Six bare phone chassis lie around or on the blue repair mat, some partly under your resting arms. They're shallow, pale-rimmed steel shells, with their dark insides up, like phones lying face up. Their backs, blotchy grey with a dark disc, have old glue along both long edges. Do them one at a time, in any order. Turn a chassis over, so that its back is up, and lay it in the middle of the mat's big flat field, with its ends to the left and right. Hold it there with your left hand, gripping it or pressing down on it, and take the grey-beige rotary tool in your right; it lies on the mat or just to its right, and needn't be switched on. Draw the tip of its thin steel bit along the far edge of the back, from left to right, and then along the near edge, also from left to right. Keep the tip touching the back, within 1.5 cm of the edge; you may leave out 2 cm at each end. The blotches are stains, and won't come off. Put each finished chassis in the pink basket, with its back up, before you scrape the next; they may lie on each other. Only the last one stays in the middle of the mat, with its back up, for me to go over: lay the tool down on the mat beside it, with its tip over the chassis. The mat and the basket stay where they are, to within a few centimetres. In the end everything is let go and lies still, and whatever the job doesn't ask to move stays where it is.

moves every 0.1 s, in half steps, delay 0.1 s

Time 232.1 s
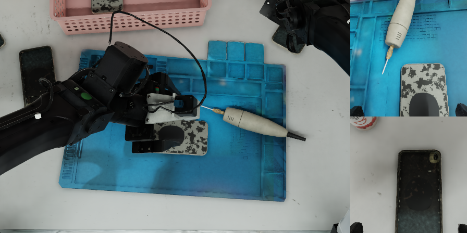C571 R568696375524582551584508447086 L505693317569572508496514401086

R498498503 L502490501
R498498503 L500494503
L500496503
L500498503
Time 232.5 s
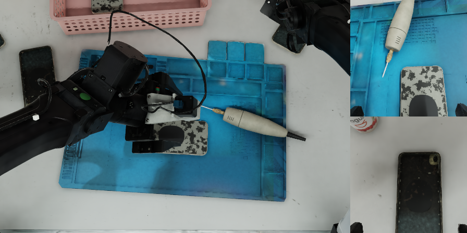C571 R568695375524582552584509447086 L505692317570571507496515401086

L500498503
L500496503
L500498503
hold
hold
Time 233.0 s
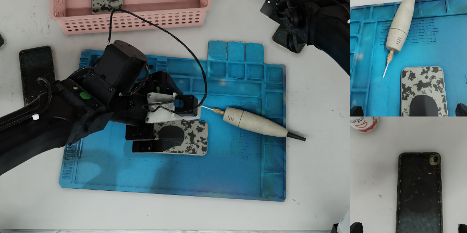C571 R568695375524582552584509447086 L505692317570571507496515401086

hold
R501526496493500500500 L497530498494498505500
R503548492487502498500 L496556495489498509500
R503550492487502498500 L497560493489498509500
R506552487484502498500 L494570491485498511500
R506542487487502498500 L494566491487498511500
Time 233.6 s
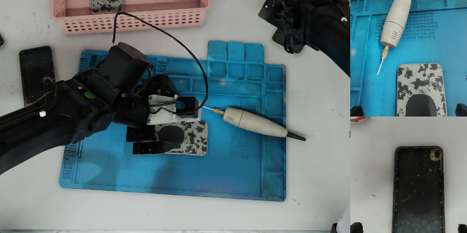C571 R568702375525584548584505446086 L505697316568573504495510401086

R506540487488502499500 L491566491487498511500
R503538485488502499500 L493562490487498511500
R503530485490500500500 L491552491490498507500
R502526487491500499500 L493546493491498509500
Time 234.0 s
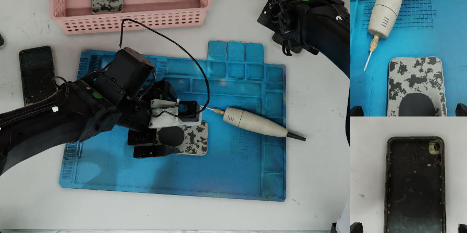C571 R569706375526586545584503446086 L505703315565576500494505400086

R501524488491500499500 L493542493493498507500
R501528488491500499500 L493544493491498509500
R501528488491500499500 L493544493491496509500
R501524488491500499500 L493544495491496509500
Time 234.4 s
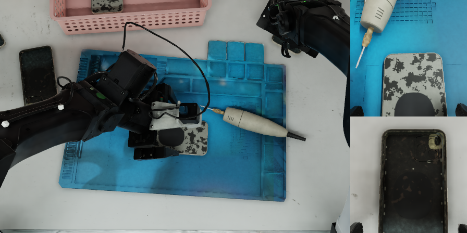C571 R569709374527587542584501446086 L504706315564577499494503400086

R501522491493500500500 L493542495493496507500
R501518491493500500500 L494536498494496505500
R501512491 L494530498494496505500
R500508493 L494526498495496504500
